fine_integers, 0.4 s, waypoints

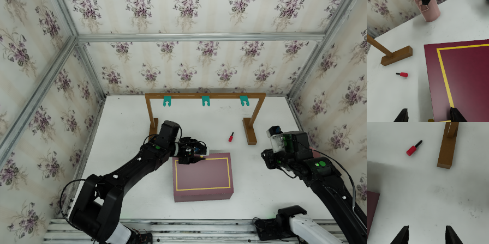R 241 -279 180, 63 6 -78, 10 -100 0, 38. L 277 -19 178, 8 -87 -48, -89 16 -43, 42. Camera -109 95 891, 61 -6 -79, -10 -99 0
24089,-27898,17978,-29318,-1426,-10370,3809,27691,-1923,17825,12730,-19882,12350,4169

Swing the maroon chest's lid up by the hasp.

24090,-27899,17981,-29330,-1450,-10375,3810,23536,-1583,21750,10678,-22192,15616,0
